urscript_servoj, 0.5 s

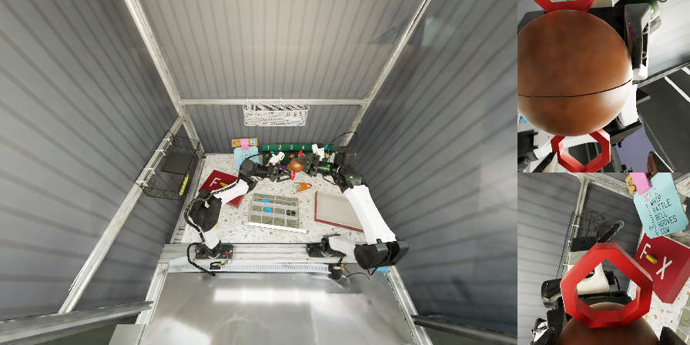R joints 5 67 73 -25 -56 53, 302 -135 384, 44 88 -19, 23 -32 -92, 66. L joints -38 101 71 60 68 -96, 245 -85 369, -31 -93 18, -30 28 91, 62. Camera -147 49 897, 61 1 -79, -1 -100 -2
servoj([0.0900, 1.1762, 1.2752, -0.4385, -0.9719, 0.9173]) # right
rq_move(75) # right
servoj([-0.6622, 1.7595, 1.2439, 1.0412, 1.1884, -1.6758]) # left
rq_move(87) # left

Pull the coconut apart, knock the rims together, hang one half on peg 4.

rq_move(186) # right
servoj([-0.6841, 1.7948, 1.2656, 0.9940, 1.1513, -1.6546]) # left
rq_move(86) # left
